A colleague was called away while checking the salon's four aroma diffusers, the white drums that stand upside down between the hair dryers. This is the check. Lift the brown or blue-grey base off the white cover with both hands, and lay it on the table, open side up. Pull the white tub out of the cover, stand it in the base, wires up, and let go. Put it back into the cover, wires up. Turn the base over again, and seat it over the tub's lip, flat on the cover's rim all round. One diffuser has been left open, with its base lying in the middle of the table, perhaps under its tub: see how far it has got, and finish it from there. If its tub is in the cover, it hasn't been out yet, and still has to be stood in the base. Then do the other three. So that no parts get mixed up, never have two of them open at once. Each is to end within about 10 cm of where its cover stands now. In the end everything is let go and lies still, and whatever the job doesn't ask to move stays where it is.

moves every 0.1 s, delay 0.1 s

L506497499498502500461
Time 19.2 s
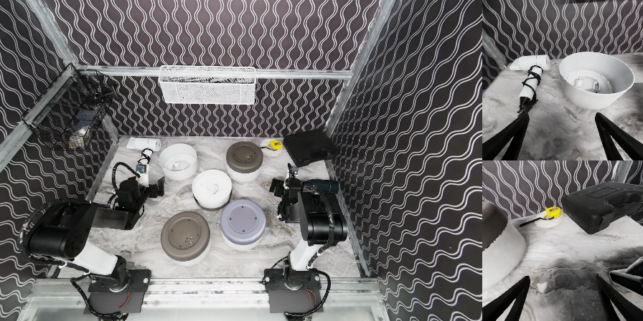C551 R555711390507545589598511486094 L408701386505535594600505493093

L512494497497504500461
L527485495493508501479
L541475494491512501500
L555471492486517502500
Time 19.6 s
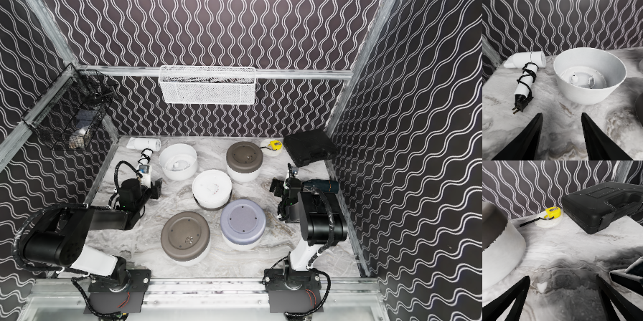C551 R555711390507545589598511486094 L413700385509539592599505488054

L560478486481518503500
L566491479474520506500
L569499474471521508500
L568504472471521510500
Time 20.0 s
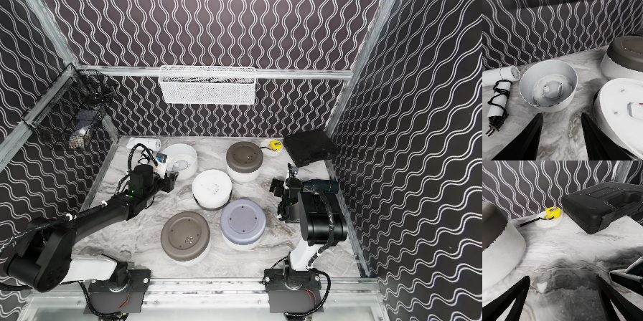C551 R555711390507545589598511486094 L435687384527549583594505466054

L565510472471520511500
L558517472472517512500
L552517473474515512500
L540515477479512511500
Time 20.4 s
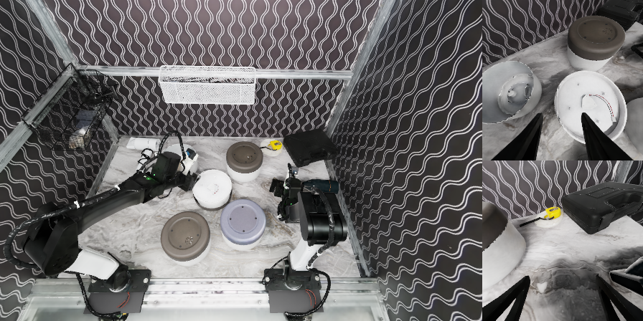C551 R555711390507545589598511486094 L459686379538569561583503445054

L531512480483509509500
L516510485488505506500
L507506489492502504500
L501503493495500502500
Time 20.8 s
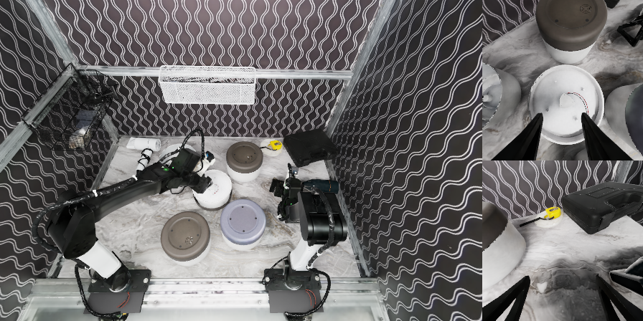C551 R555711390507545589598511486094 L469689374537580547577501436054

L501500497497500501500
L503498499
L504497500
L504497500
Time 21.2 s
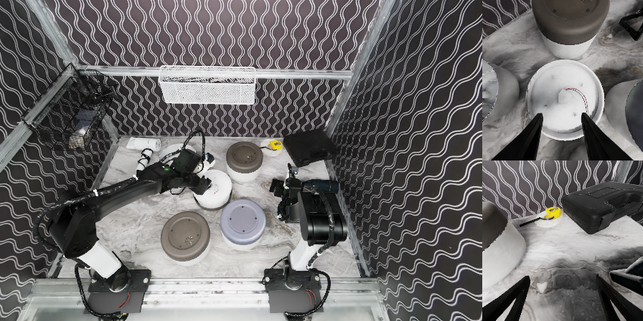C551 R555711390507545589598511486094 L468690373536582545577501436054

L503498499
hold
hold
hold
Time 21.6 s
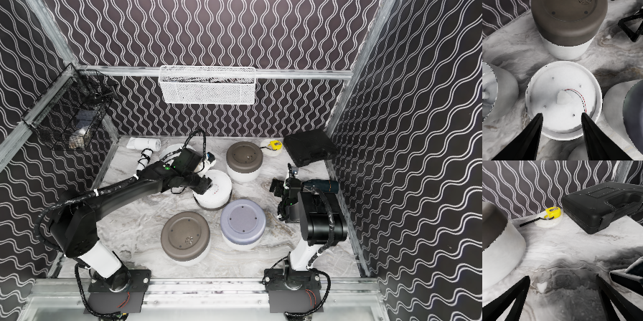C551 R555711390507545589598511486094 L469689373536582544577500436054

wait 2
L502502502501501499500
L504505503501502499500
L508511506503504498500
L510516509504506497500
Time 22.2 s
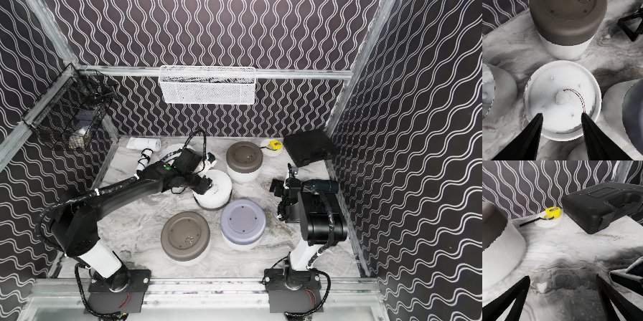C551 R555711390507545589598511486094 L470690373537582543577499436054

L511521509505507497500
L509524508504507498500
L507518506504506499500
L504514505503504499500
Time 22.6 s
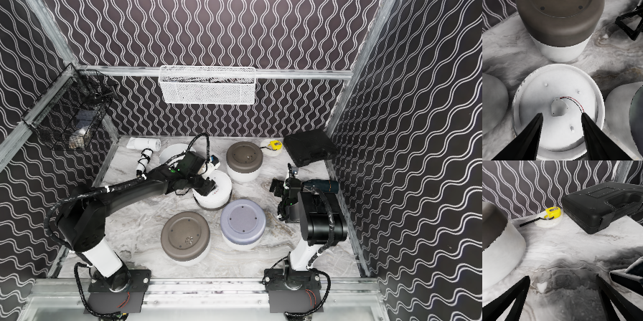C551 R555711390507545589598511486094 L473696375541581543574498432054

L501513503502503500500
L499512502501503501500
L497515500500502502500
L496516499500502502500
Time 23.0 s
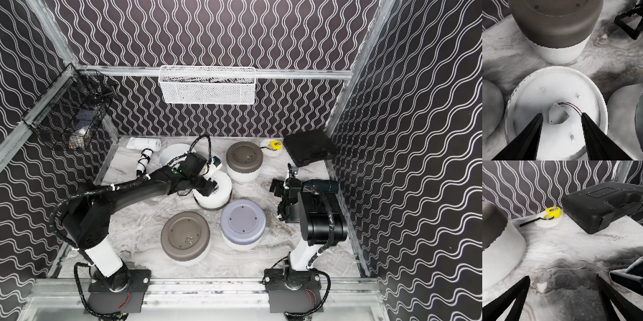C551 R555711390507545589598511486094 L475698376543580543572498431054

L496515500500501502500
L496517500499501503500
L496517500499501503500
L495514500499501503500
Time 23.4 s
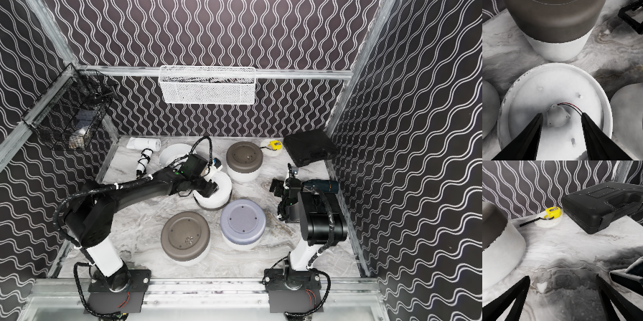C551 R555711390507545589598511486094 L475701376542581541572498431054

L496510500
L496507500
L496507500
L496507500
L496507500
L496507500
L496506500
L496506500
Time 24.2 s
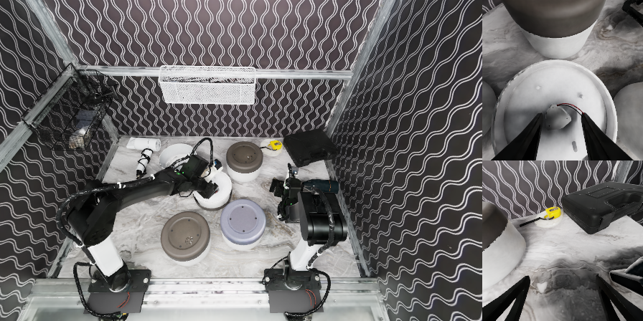C551 R555711390507545589598511486094 L475703375541582540572499430054

L496505500
L497503501
L498501501
hold
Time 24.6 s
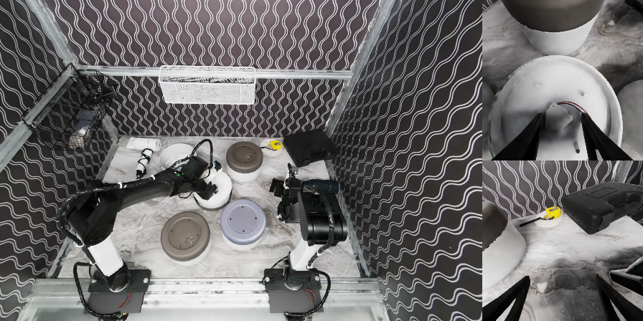C551 R555711390507545589598511486094 L474704375540582540571499430054

hold
hold
L499500500500500500468
L499499500500500500468
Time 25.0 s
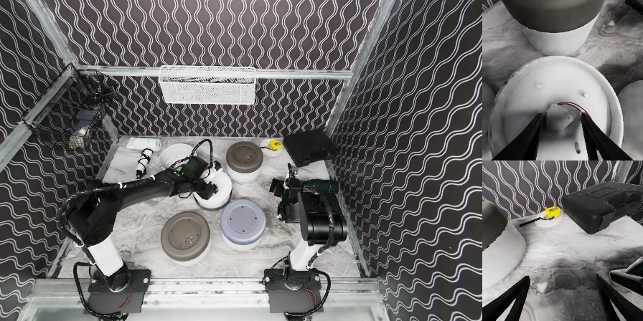C551 R555711390507545589598511486094 L474704376540582541571500430039

L500499500500500500483
L500499500500500500486
L500491500500500500486
L500483500500500500486
L500465500
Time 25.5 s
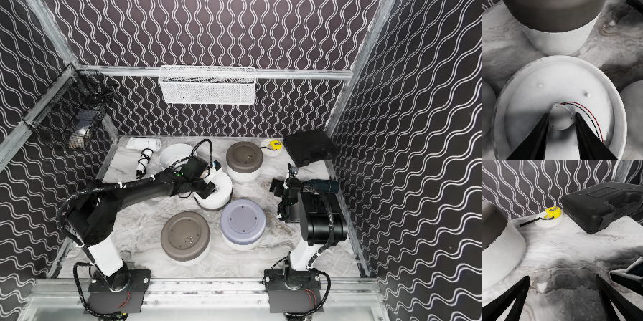C551 R555711390507545589598511486094 L474704375540582540571500430037

L501447500
L502430502
L501420501503500498490
L498426498502500498490
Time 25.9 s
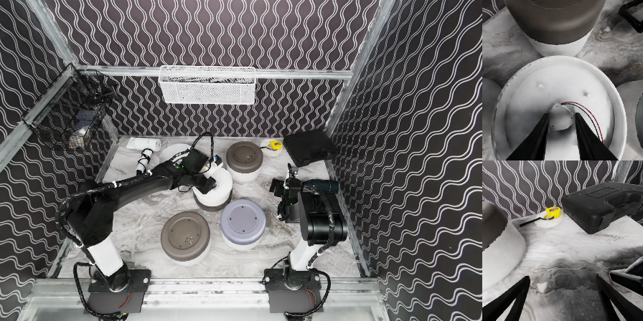C551 R555711390507545589598511486094 L475691377539583539571499430037

L495437496
L487460499500497500490
L480475505499495500490
L470483517500490500490
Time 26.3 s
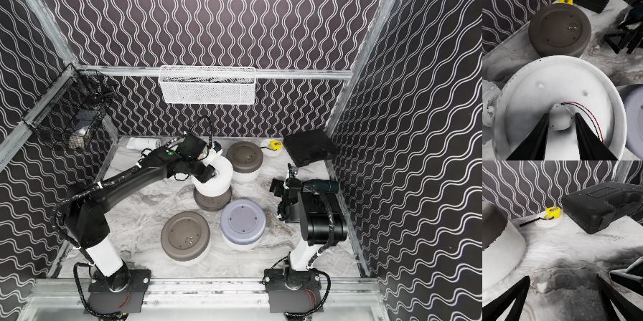C551 R555711390507545589598511486094 L473680378538583540573499431037

L464481528501486499490
L459479539503483498490
L456481545503481497490
L452487549502479498490
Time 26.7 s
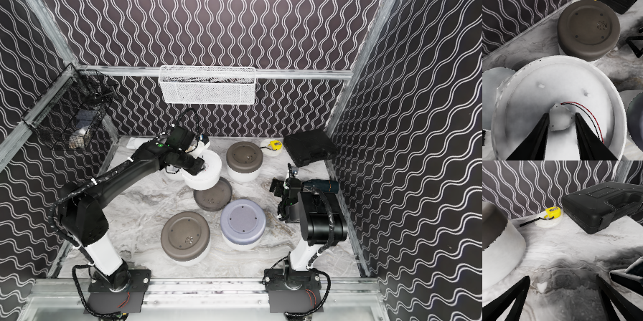C551 R555711390507545589598511486094 L461678387533584544581499441037

L451492550501479499490
L453492548501480499490
L455490546501481499490
L461490539501483499490
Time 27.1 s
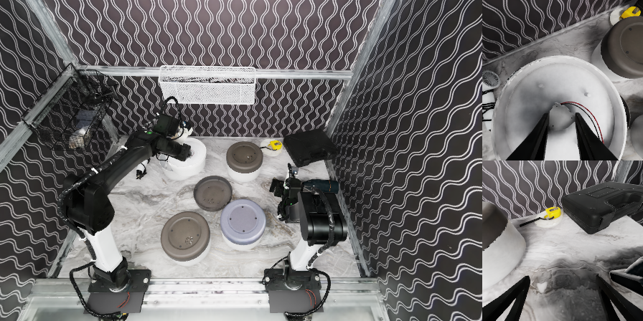C551 R555711390507545589598511486094 L444678403522584550592500460037

L466490534501485499490
L478495522501489499490
L487499514501493499490
L495502507501496499490
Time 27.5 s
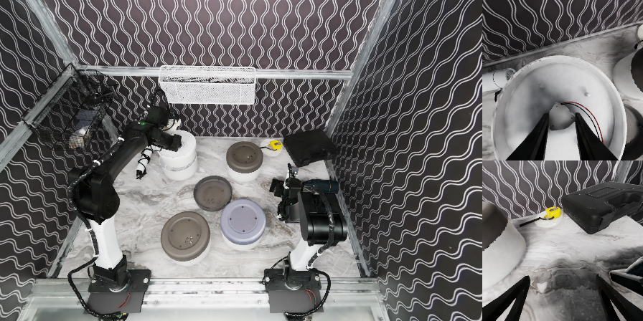C551 R555711390507545589598511486094 L433679413515584553596500473037

L499502505502497498490
L500501505502497498490
L500501504502497498490
L500496505503498498490
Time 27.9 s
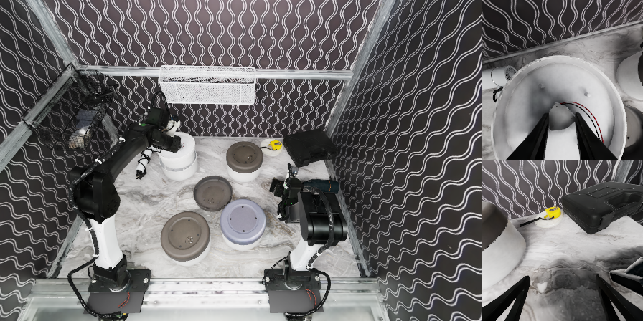C551 R555711390507545589598511486094 L432681414514584552597500475037

L500495505503498499490
L500494504502498499490
L500493504502498499490
L500493504502498499490
L500493504502498499490
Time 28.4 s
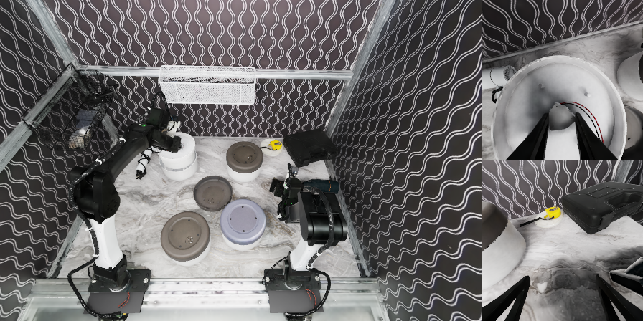C551 R555711390507545589598511486094 L432682414514584552597499475037

L500494504502499499490
L501493504
L501494504
L501495503
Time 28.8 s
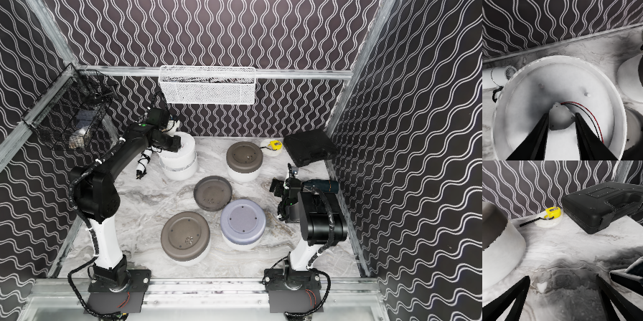C551 R555711390507545589598511486094 L432681414514584553597499476037

hold
hold
L500502499
L500502500
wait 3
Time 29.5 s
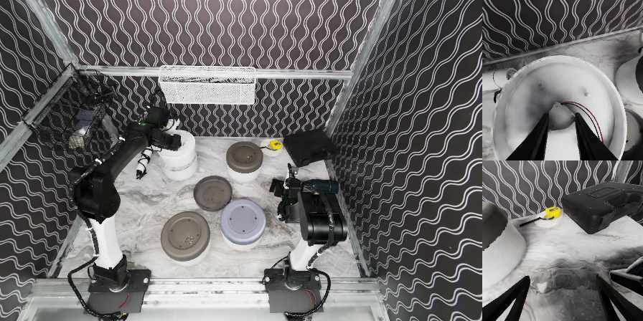C551 R555711390507545589598511486094 L433680415514583554597499476036

hold
hold
R494497499498499501460 L498500500501498499490
R487495498497498502460 L497500500501496499490
R471487496493496504461 L495503500502493498490
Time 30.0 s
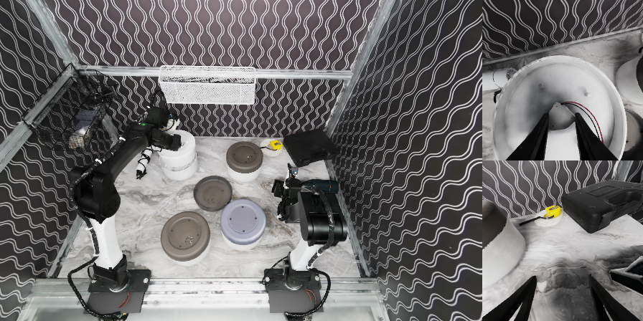C551 R554712389507547588598511486065 L433680415514583554597499477036

R459479496491494505480 L494506499502490497490
R447476494487494505490 L493513498502489496490
R442482488482494504500 L494513498503489495490
R437493482476495502500 L497513499504491495490
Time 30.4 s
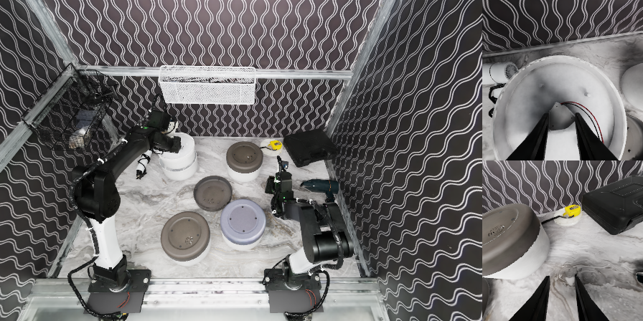C551 R539703390495552585599516496035 L431686415511583554599497485036

R437500477473496500500 L499511500505494495490
R439505476474497497500 L500509501506496496490
R442510476474499494500 L501509501506497496490
R449519477476500491500 L501506501505498497490
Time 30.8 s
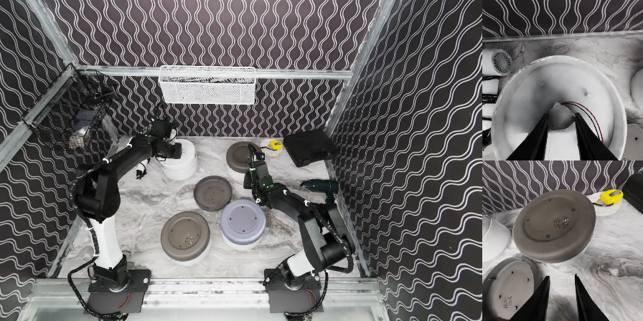C551 R513697386483567573598519505035 L431695415510583554599494491036

R455520478479501489500 L502503501505499497490
R468517482484503490500 L502499501504500498490
R477513487488504491500 L501501499503500498490
R491509492492505492500 L501500498
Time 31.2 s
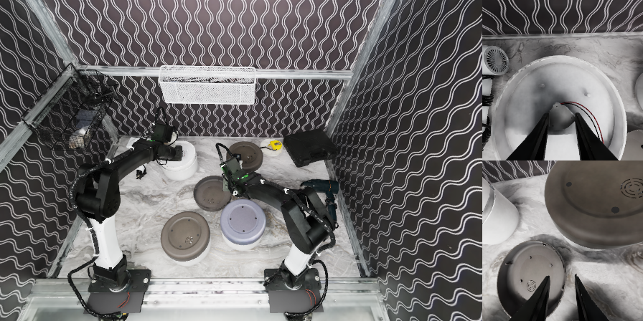C551 R494702381485580558599513507035 L431698416511582557599493492036

R500505495496504494500 L501500497
R505503497498504495500 L501499496
R506501499499503496500 L500499496
R504500500500502497500 L500499495
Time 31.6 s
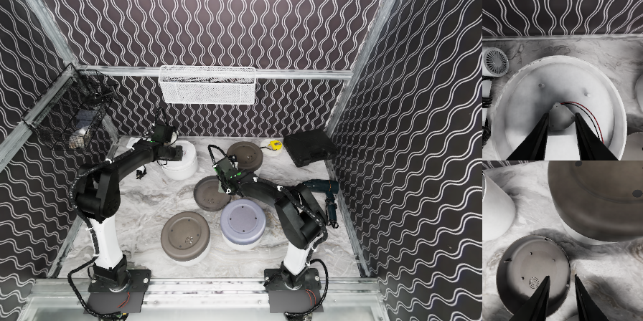C551 R493703379489584554599510504035 L431698416511581558599492492036

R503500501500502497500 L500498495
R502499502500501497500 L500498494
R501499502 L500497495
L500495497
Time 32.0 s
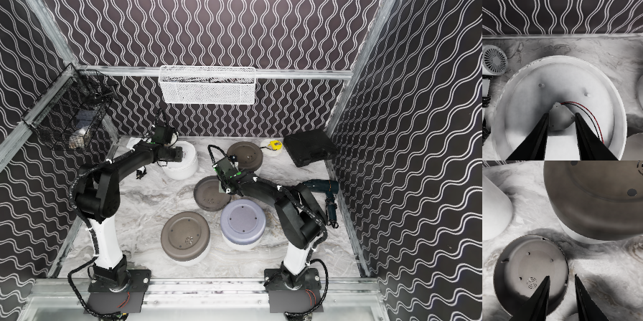C551 R493703379491584554600509503035 L431700416511581558599492492036

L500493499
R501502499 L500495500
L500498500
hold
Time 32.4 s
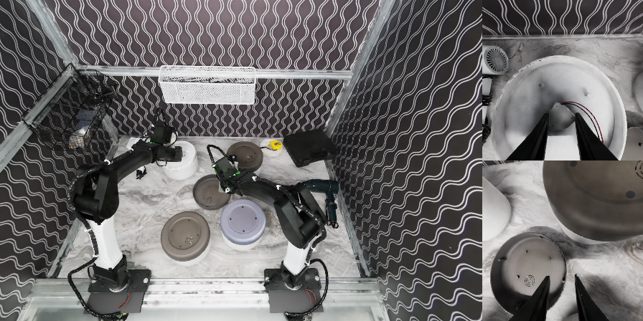C551 R494703379493584553600507502035 L431698415512581558599492492036

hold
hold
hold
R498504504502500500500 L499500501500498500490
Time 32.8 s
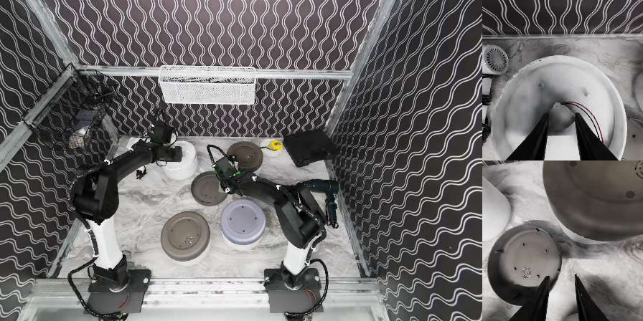C551 R494703379493584553600507502035 L431698415512581558599492492036

R496508507503499499500 L497501502500497501490
R494515513506498498500 L495501502501494501490
R492521517507496497500 L493501503501493501490
R494516514507497498500 L493501503501494501490
R496517511505497498500 L494502503501495501490
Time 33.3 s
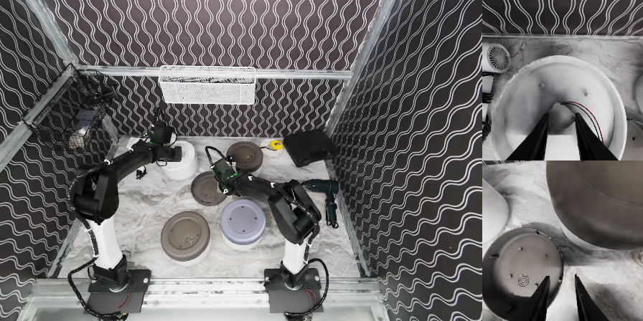C551 R491709383494582557600505504035 L430698415510581558600491496036

R498516509504497498500 L495503502500496502490
R498515507504498498500 L495504502500496502490
R501517503501498497500 L496505502500498503490
R503516500500499497500 L497507502500499503490
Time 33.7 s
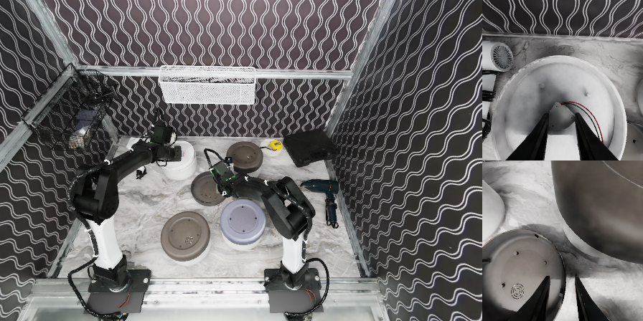C551 R490712385494581559600503506035 L429698415509581559600491498036

R502514499499499497500 L497508502500500504490
R503511499 L497508502499500503490
R503511498 L498509502499502504490
R503511498499499498500 L498510502499503505490
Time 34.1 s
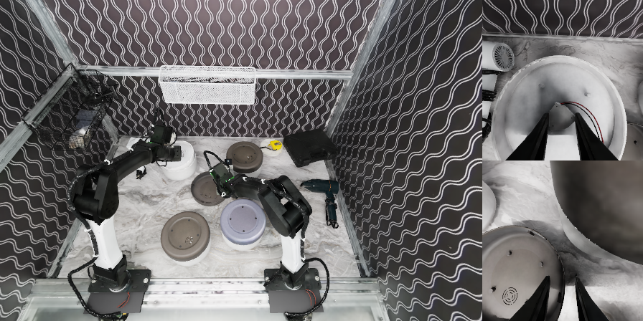C551 R491715385495582558600501507035 L429698415508581559600492498036

R503512498 L498511502499504506490
R503512497 L498512502499505506490
R503510497 L498513502499505506490
R503508498 L498513502499504506490
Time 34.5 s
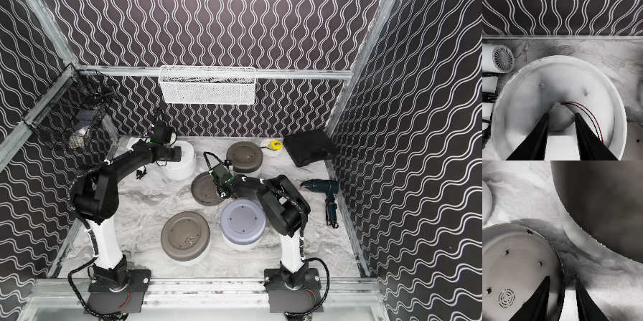C551 R491717385496582557600500507035 L429698415508581559600494495036

R503507498 L498513502498503505490
R503507498 L498513502498502504518
R503507497 L498513502498501503518
R503506498 L498513502498501503514
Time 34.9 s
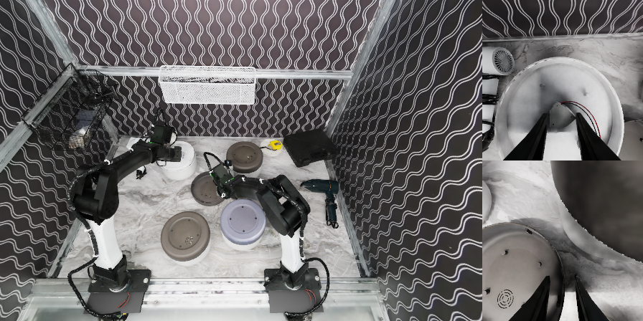C551 R491718385496582557600500507035 L429698415508581559600496492052

R502503499 L498513502498500503500
L499511502
L499506501
L500500501
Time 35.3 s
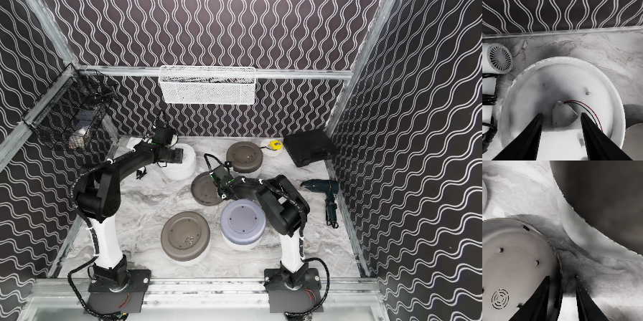C551 R491719384496582557600500508035 L428702415506582557600498492053

L501496502
L501496501
L502497501
L501497501
L501497501
L501497501
L501499500
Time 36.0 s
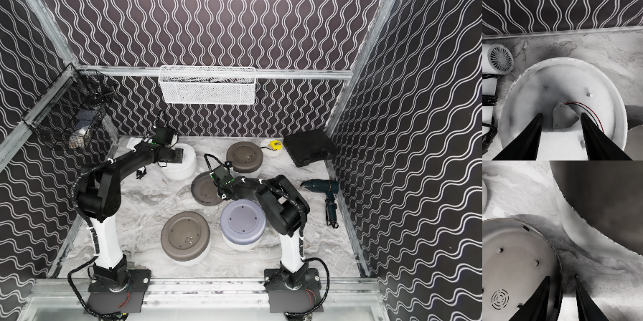C551 R491719384496582557600499508035 L428701416506582557600499492053

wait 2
L501493499502500499500
L501486499503500499500
R500499500500500499466 L500472499506500498500
R500499500500500499466 L500457498509500497500
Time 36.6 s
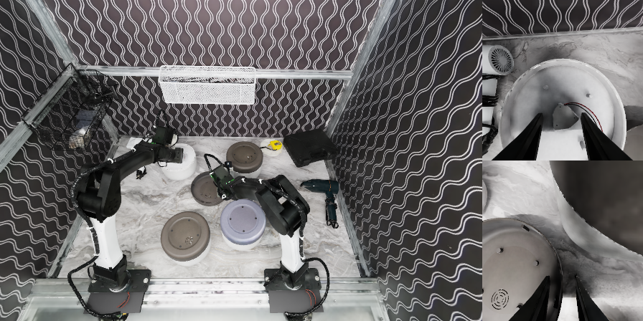C551 R491719384496582557600500508014 L428701416506581558600498492053

R501500500499500499487 L501445495513504497500
R500500499499500499496 L502440492515507497500
R500498499 L503452485515515499510
R498497499 L505469480513522502510
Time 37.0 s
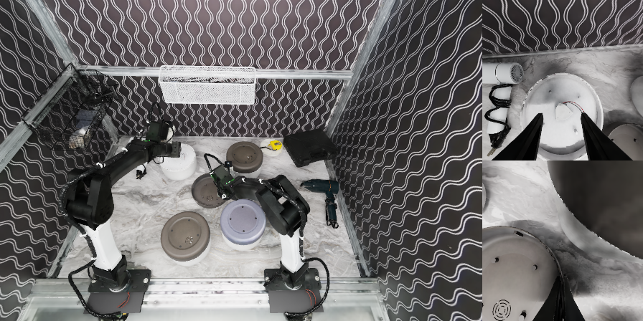C551 R492718385497582558600498507004 L429684415510572569599498487058

R498486499 L506480474515531506506
R498475499 L509481472519537508500
R498459500 L512475468526543512500
R497444501 L516466467533547513500
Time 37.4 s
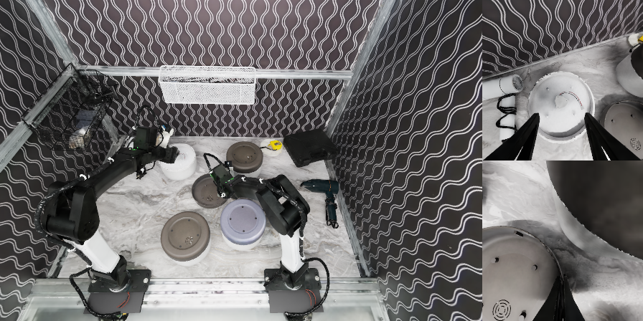C551 R492718384499583555600496507004 L428682407524566571593505464063

R495430503502500504498 L519461465541550517500
R493422506504500507498 L520459463547551519500
R492424506502500511498 L521460461552550522500
R494432504499500514498 L521460459556549524500
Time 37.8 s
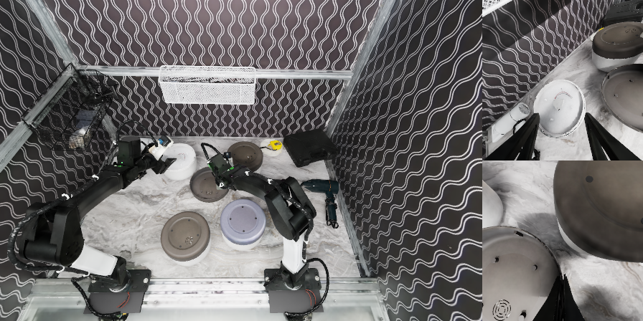C551 R492702385499584555600496507004 L431675397548547574567536434063

R493445504496500519498 L521461458559546524500
R494455506494501523498 L520462456560544525500
R492465507494501526498 L519466457559539523500
R487470508494500529498 L519469458557536522500
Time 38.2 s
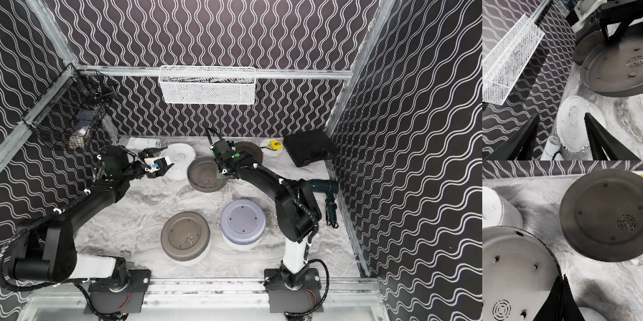C551 R491690387490586550599508506004 L434666387570524568526580445063

R483471508496499530498 L520477462551531519500
R481469509498498530498 L520483467545526516500
R481467510501498527498 L520492475535520512500
R481467511503498524498 L520500482525515509500
